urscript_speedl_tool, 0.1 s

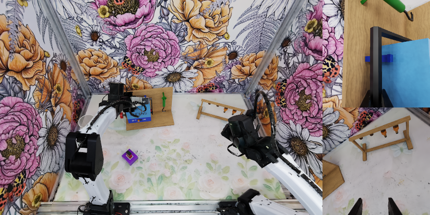R 307 622 411, 11 61 78, 84 36 -40, 31. L -132 676 628, 41 59 70, 9 74 -67, 13. Camera 880, 0 76 65, 100 0 0

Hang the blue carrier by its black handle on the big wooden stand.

speedl(in_tool([0.000, 0.000, 0.000, 0.00, 0.00, 0.00]), a=5) # right
rq_move(169) # right
speedl(in_tool([-0.015, -0.015, 0.025, 0.00, 0.00, 0.00]), a=5) # left
rq_move(255) # left
